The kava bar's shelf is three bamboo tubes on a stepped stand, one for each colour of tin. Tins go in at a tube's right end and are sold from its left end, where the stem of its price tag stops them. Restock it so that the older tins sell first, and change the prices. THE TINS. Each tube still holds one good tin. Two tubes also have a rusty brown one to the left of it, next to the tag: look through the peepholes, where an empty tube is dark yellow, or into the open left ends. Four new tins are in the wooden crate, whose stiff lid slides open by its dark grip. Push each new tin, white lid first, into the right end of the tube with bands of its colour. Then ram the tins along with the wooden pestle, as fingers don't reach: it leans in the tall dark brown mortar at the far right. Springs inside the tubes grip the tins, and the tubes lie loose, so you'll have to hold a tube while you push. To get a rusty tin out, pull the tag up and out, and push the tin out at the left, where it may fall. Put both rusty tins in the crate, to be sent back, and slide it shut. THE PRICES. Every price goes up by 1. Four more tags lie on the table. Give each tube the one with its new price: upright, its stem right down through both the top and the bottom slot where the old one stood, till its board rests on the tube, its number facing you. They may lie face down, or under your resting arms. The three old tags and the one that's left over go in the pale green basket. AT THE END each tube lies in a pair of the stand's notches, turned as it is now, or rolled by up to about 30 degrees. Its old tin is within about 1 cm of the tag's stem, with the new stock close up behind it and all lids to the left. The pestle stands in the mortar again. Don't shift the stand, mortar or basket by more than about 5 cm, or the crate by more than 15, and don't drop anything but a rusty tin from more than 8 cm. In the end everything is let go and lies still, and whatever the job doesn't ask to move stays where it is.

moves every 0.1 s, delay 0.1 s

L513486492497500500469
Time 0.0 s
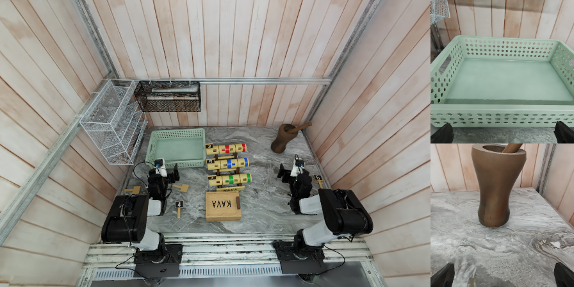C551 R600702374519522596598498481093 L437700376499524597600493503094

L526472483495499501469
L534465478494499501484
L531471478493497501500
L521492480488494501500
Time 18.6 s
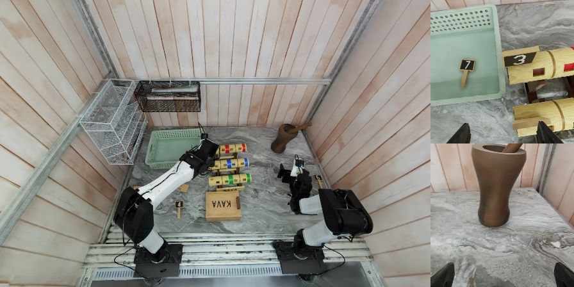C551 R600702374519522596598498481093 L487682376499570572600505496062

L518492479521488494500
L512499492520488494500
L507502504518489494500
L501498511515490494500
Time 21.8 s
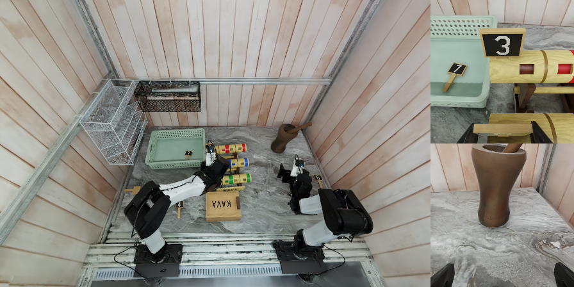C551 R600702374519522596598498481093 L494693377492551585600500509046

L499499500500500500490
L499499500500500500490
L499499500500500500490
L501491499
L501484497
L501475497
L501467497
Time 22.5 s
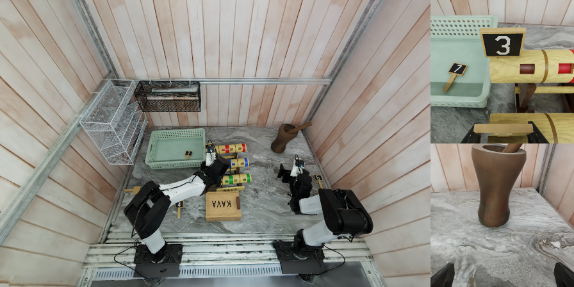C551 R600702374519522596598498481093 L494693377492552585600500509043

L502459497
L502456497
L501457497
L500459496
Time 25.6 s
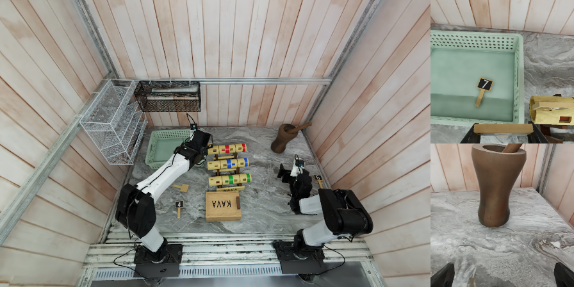C551 R600702374519522596598498481093 L476675389491565575599500512043

L475521520482509499490
L479519515485508499490
L481520513484508499490
L480521513483509499490
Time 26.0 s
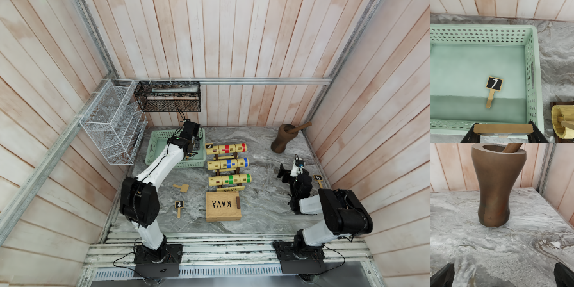C551 R600702374519522596598498481093 L467678396493575566600502509043

L475521518482509498490
L477520512485507498490
L477522510484508498490
L478523510482509498490
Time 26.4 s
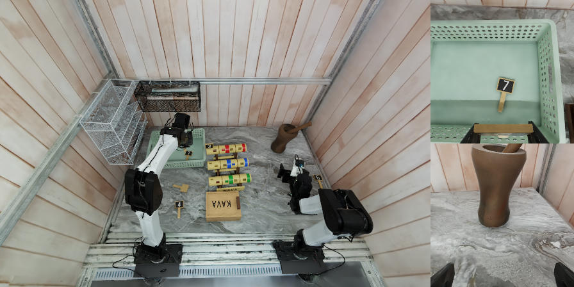C551 R600702374519522596598498481093 L458681403495582556600502507043

L474522516481509497490
L477522509484507498490
L479531502482507498490
L483537500480507497490
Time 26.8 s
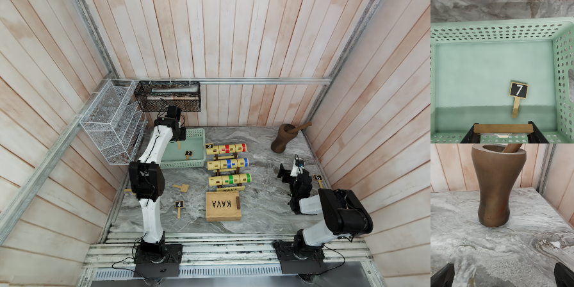C551 R600702374519522596598498481093 L449684410496588546600503503043

L483539506480507497490
L486549501480505497490
L490554491480504497490
L497552486482504497490
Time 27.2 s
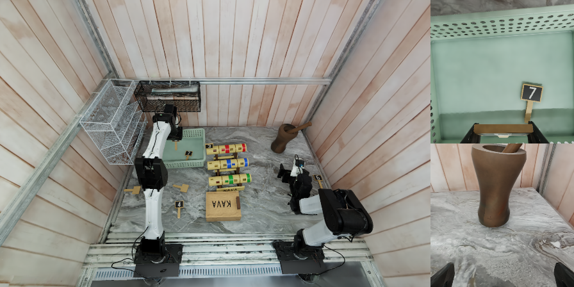C551 R600702374519522596598498481093 L443694415497594534600503500043

L501536489487503496490
L501528493491503496490
L501524495493502496490
L500525495493502496490
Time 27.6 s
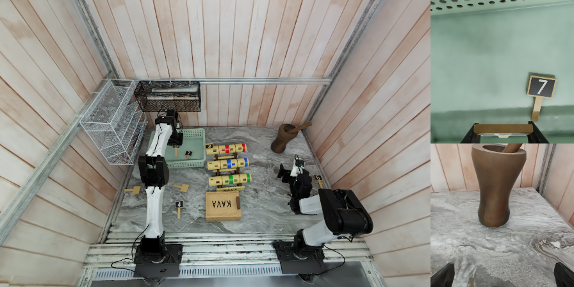C551 R600702374519522596598498481093 L443704413497597524600503498043

L500528495492501496490
L500528495492501497490
L499525495493501497490
L499521495494501497490
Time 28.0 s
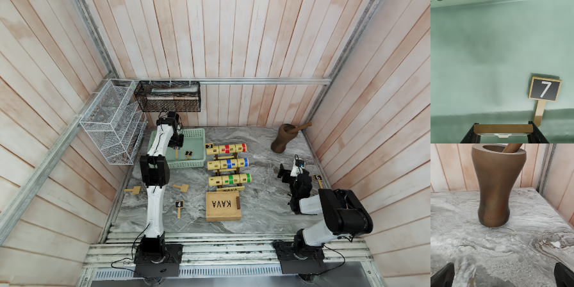C551 R600702374519522596598498481093 L443709413497598520600503497043

L500519495494501496490
L500521495494501496490
L500521495494501496490
L499518494494501497490
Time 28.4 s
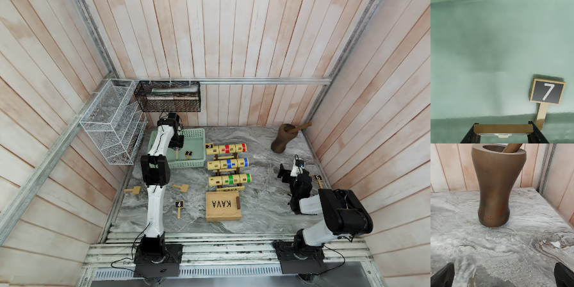C551 R600702374519522596598498481093 L443711413497598519600503497043

L499515494495501497490
L499513494495501496490
L500513494495501496490
L500513494495501496490
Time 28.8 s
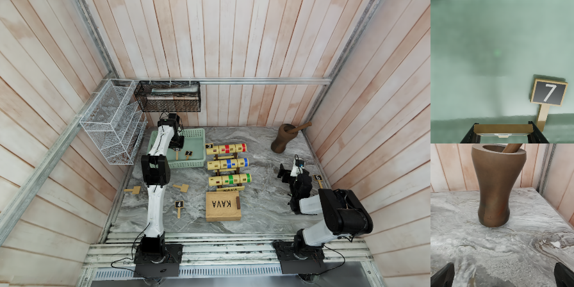C551 R600702374519522596598498481093 L443712413498598518600503497043

L499511495496501497490
L499507496497500498490
L500503497
L501501498
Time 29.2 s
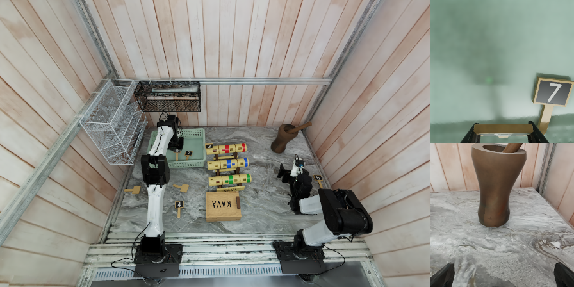C551 R600702374519522596598498481093 L443715412500599515600500497043

hold
hold
hold
hold
L500501499500500500520
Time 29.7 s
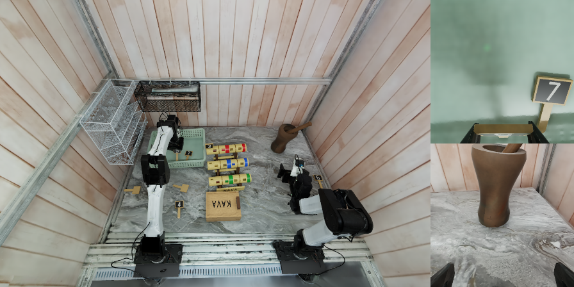C551 R600702374519522596598498481093 L443715412501599515600500497043

L500501499500500500520
L500500500500500500514
L501498501
L500497502
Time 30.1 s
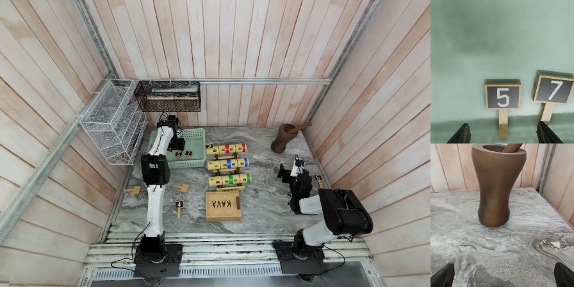C551 R600702374519522596598498481093 L443716411501599513600500497062

L500497502
L501475502506500500500
L501452502510500500500
L504430501515500500500
L506411501519500500500
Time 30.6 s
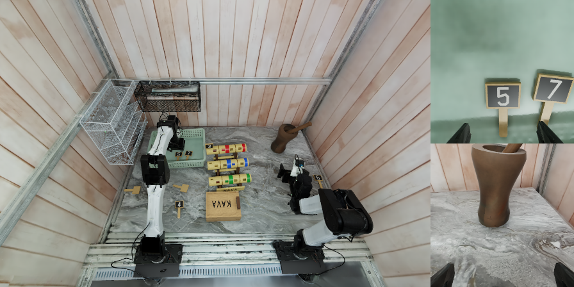C551 R600702374519522596598498481093 L443711411501599517600500497062

L506426500516500500500
L514433494517499500500
L523441489517498500500
L533448485519497500500
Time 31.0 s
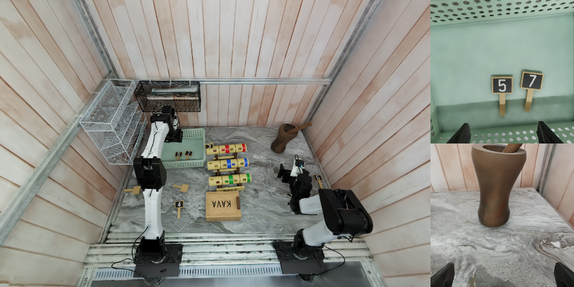C551 R600702374519522596598498481093 L444693410501595530600500497062

L538446490524496500500
L536450494526495500500
L535459497527494500500
L534468498526493500500
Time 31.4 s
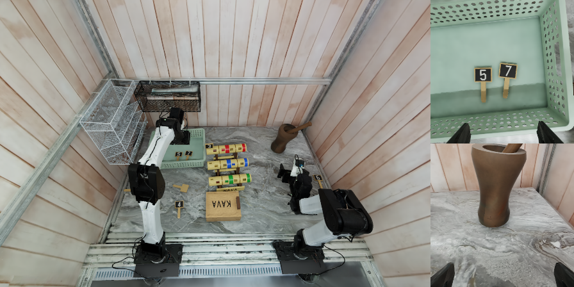C551 R600702374519522596598498481093 L456683402501590543600501496062

L536472496526492500500
L537472496527492499500
L537471496527492498500
L536470496528491498500
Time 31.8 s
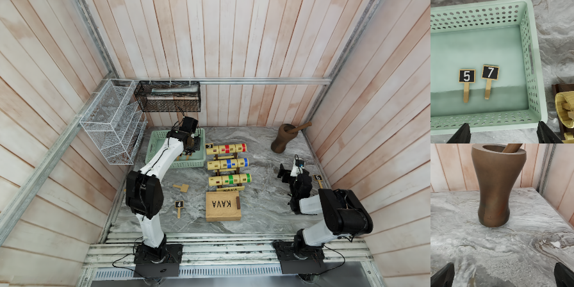C551 R600702374519522596598498481093 L469683395499583556600503498062

L535469496528491497500
L535471494528491497500
L535470493527491496500
L533476499527490496500
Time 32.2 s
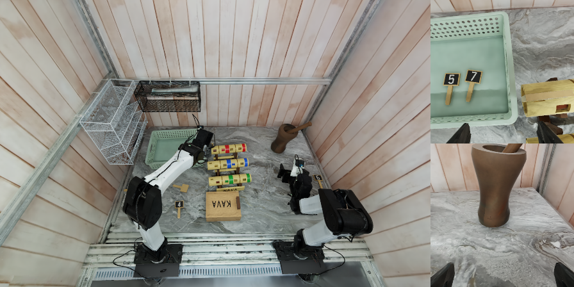C551 R600702374519522596598498481093 L483682389497572570600505500062

L531481504526490495500
L518482508522491495500
L506488516516492495500
L498495522512493496500
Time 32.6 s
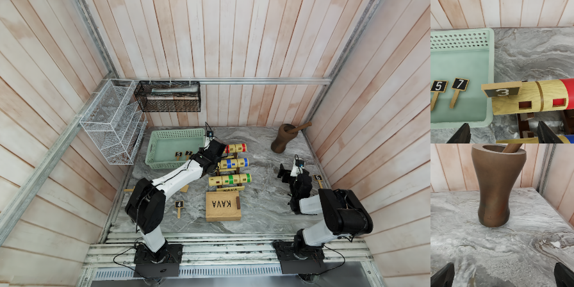C551 R600702374519522596598498481093 L493681387496559581600503503062

L496502523508494497500
L495503518506495498500
L495502515505496499500
L497500514506497499500
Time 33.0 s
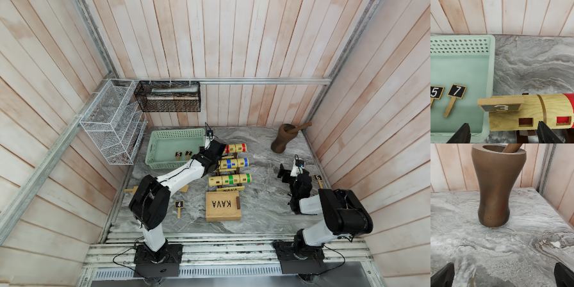C551 R600702374519522596598498481093 L493684392494555583600501507062

L497501514505497499500
L497503513504497500500
L497503512504497500500
L497501512504498499500
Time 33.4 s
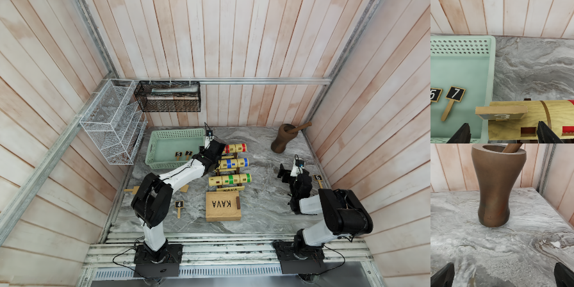C551 R600702374519522596598498481093 L492686394493555583600501508062

L497499512505498499500
L498498511504498499500
L499497508504499499500
L500497506504499500500
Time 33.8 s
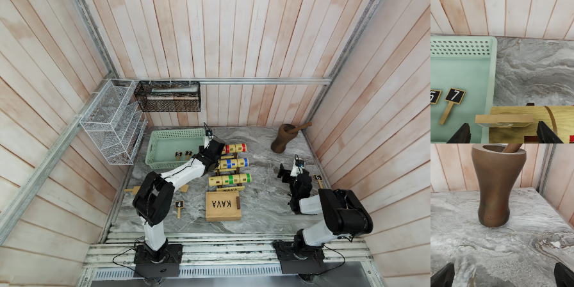C551 R600702374519522596598498481093 L492687396493554584600500509062

L500495506504499499500
L500496506503499499500
L499496505503499499500
L499497505
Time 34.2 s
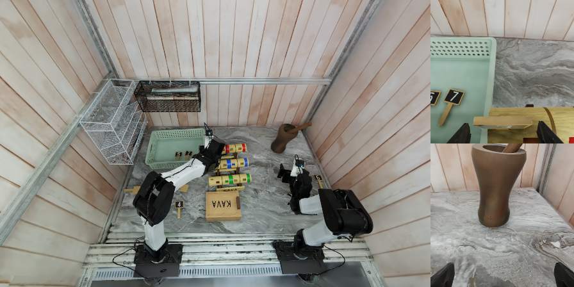C551 R600702374519522596598498481093 L492687396493553584600500509062

L499497504
L499499502
hold
hold
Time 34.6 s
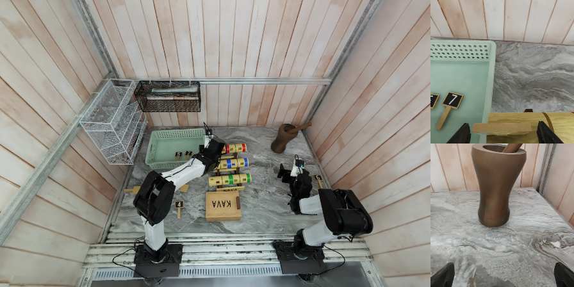C551 R600702374519522596598498481093 L492686397493552585600499509062

hold
hold
hold
L499501499500500501470
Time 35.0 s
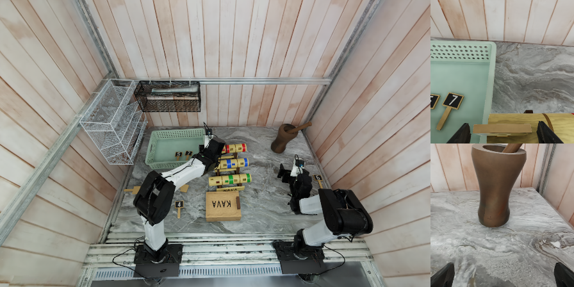C551 R600702374519522596598498481093 L492686397493552585600499509062

L499501499500500501470
L500500500500500501485
L500500500500500500490
L500500500500500500490
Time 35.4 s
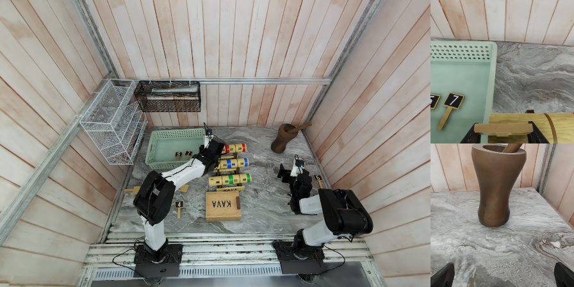C551 R600702374519522596598498481093 L492686397492551585600499509043

L500500500500500500490
L502492498
L503485497
L502477497
L502469496
L501461497
L501456497
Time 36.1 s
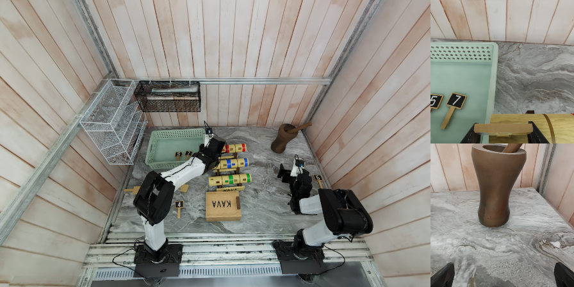C551 R600702374519522596598498481093 L492683397491553584600501510043

L501452496
L501450495
L500458495502501498490
L499466494502501498490
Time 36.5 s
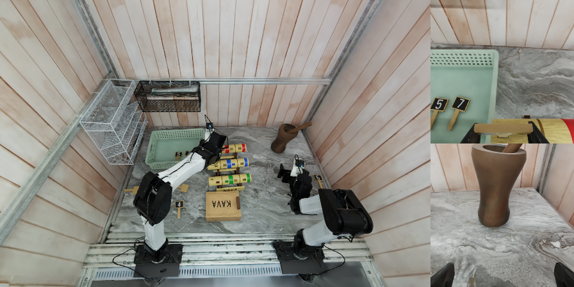C551 R600702374519522596598498481093 L492676398491553584600502510043

L500474494502501498490
L501476494503501497490
L502476495503501497490
L502476495503501497490
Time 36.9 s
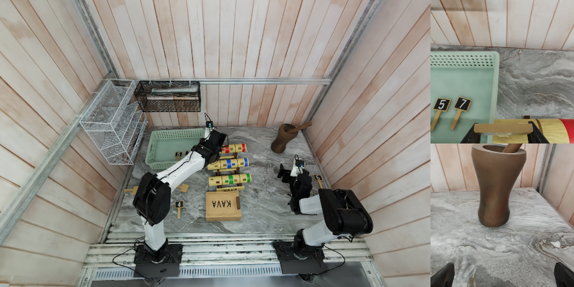C551 R600702374519522596598498481093 L492675398490554584599503510043

L501477496503501497490
L501483497503500497490
L502493499
L503502500
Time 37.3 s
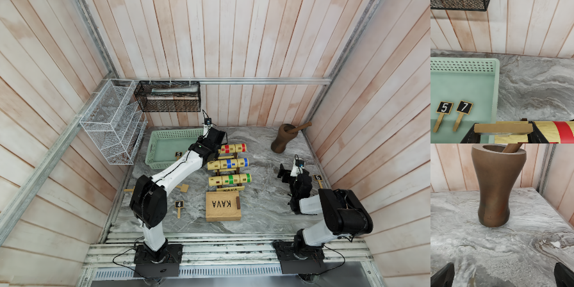C551 R600702374519522596598498481093 L491668397492551585600500510043

L503506500
L503505500
L502505501
L501505501
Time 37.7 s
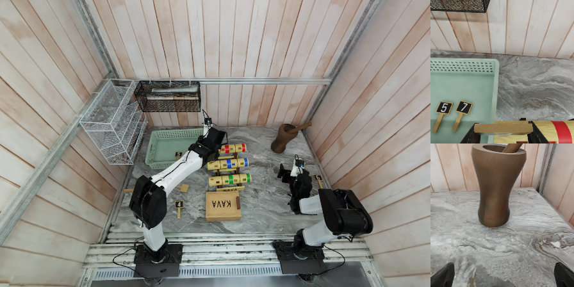C551 R600702374519522596598498481093 L492667397492551586600499510043

L501505501
L501504501
L501505501
L501504501
L500504501
L486503506495500501490
L472502510491500500490
L472501509491501500490
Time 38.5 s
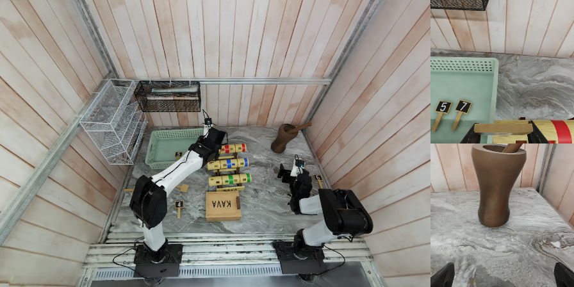C551 R600702374519522596598498481093 L491668397492553585600499510043

L464505509489501500490
L465514505487503500490
L463518504485504500490
L459518505484504499490
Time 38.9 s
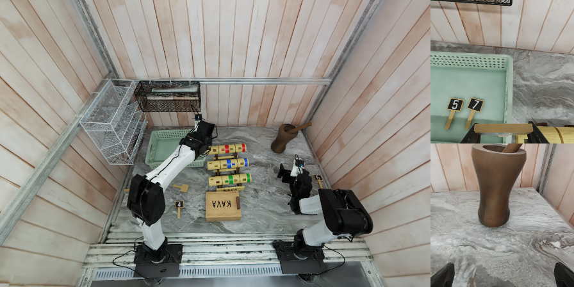C551 R600702374519522596598498481093 L479669401491561579599499512043

L460518506484504499490
L462519505483505499490
L463521504483506499490
L463522503482506499490
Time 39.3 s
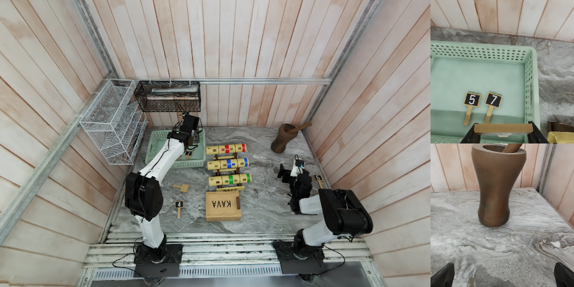C551 R600702374519522596598498481093 L463675405491572569599499513043

L463522502483506499490
L462520501483505499490
L462521500483505498490
L462520500483505498490
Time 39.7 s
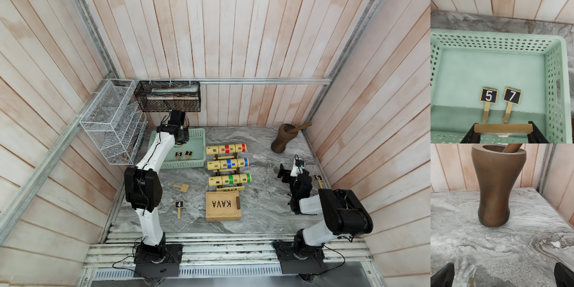C551 R600702374519522596598498481093 L452679408492581559599500513043

L462521499482505498490
L462523498481505498490
L463523497481505497490
L468531493481505497490
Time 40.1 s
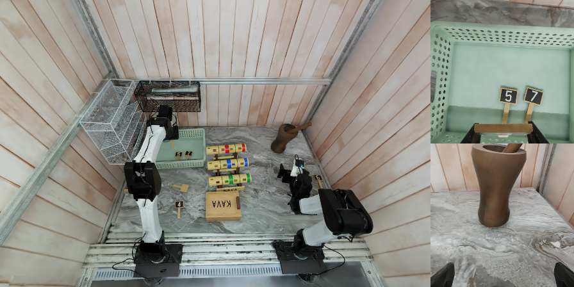C551 R600702374519522596598498481093 L437685413494589546599501512043

L473538490480505497490
L480539488481505497490
L488542489482504496490
L494541487484503497490
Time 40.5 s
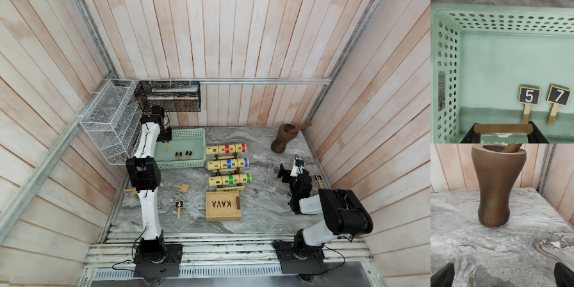C551 R600702374519522596598498481093 L429694414495594534599502511043

L497538487486503497490
L499526488490502497490
L499521491492502497490
L498518492493501497490
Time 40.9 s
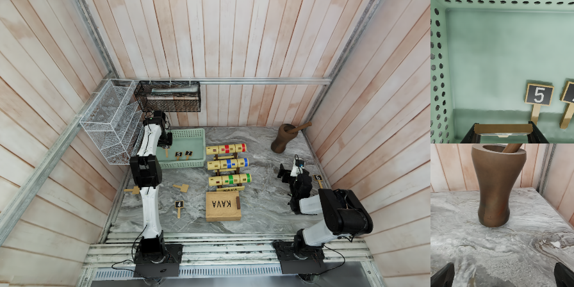C551 R600702374519522596598498481093 L428705413496597524600502509043

L498520492493501497490
L498520491493501497490
L497518491494501497490
L497516491494501498490
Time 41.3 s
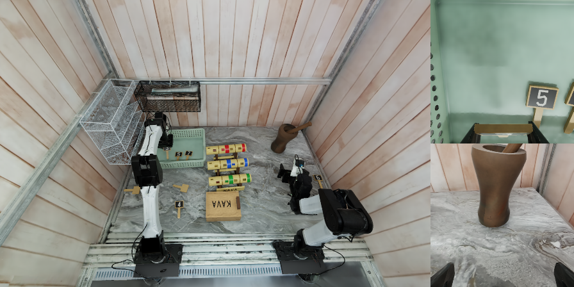C551 R600702374519522596598498481093 L428709413496598521600502509043

L497517491494501498490
L497519492493500498490
L497520492493500498490
L497517492494500498490
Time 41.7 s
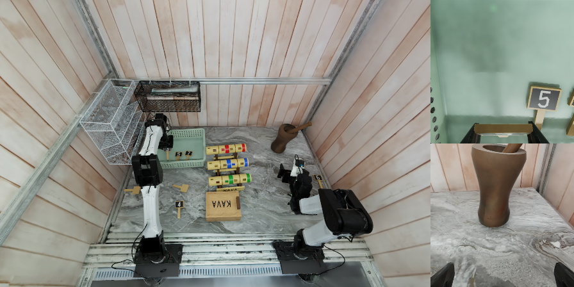C551 R600702374519522596598498481093 L428712413497598519600502508043

L497510492495500498490
L498504492497500498490
L498504492497500498490
L498504492497500498490
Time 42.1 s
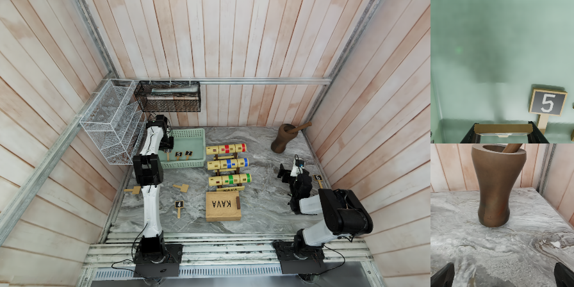C551 R600702374519522596598498481093 L428714412497598517600502508043

L497502492497500498490
L497501493497500498490
L498500494498500498490
L500500495
